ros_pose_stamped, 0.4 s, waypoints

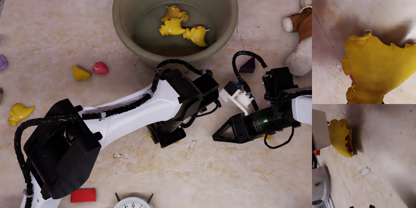R 244 -122 49, -13 81 -58, 33 -51 -79, 16. L 254 36 50, 4 27 -96, -87 -46 -17, 21. Camera -7 -1 850, 39 4 -92, 2 -100 -4
right_pose: {position: {x: 0.2442, y: -0.1219, z: 0.0487}, orientation: {x: -0.869, y: -0.180, z: -0.019, w: 0.460}}
right_gripper: {position: 0.0163}
left_pose: {position: {x: 0.2544, y: 0.0363, z: 0.0503}, orientation: {x: -0.854, y: 0.501, z: 0.050, w: 0.129}}
left_gripper: {position: 0.0214}

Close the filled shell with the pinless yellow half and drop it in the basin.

right_pose: {position: {x: 0.2439, y: -0.1217, z: 0.0490}, orientation: {x: -0.869, y: -0.180, z: -0.019, w: 0.461}}
right_gripper: {position: 0.0159}
left_pose: {position: {x: 0.2508, y: 0.0417, z: 0.0364}, orientation: {x: -0.853, y: 0.502, z: 0.060, w: 0.134}}
left_gripper: {position: 0.0108}
